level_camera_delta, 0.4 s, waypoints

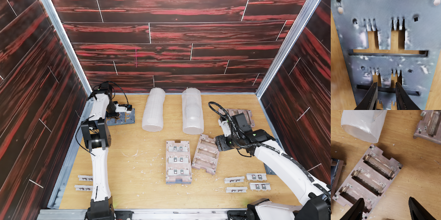R 266 735 405, -12 88 46, 97 -1 26, 62. L -304 866 658, 9 98 19, 11 18 -98, 23. Camera 890, 0 78 63, 100 1 0

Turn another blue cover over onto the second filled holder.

R500500500500500500499 L501509501501500500499
